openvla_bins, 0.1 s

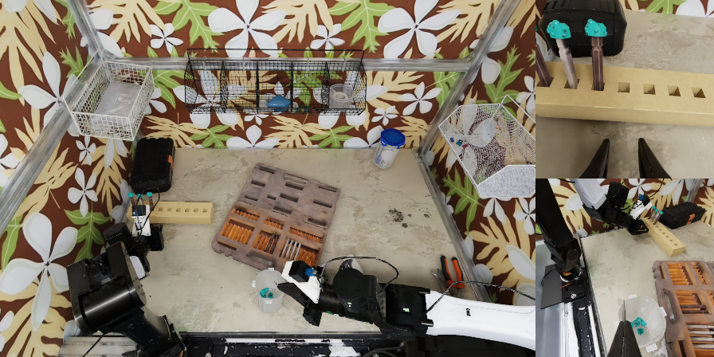R 34 242 648, -85 0 53, 36 -72 59, 2. L -361 156 944, 2 -35 94, 100 -6 -5, 25. Camera 885, 0 -63 -78

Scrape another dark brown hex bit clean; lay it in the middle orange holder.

128 128 128 128 128 128 0 123 128 129 129 127 126 68
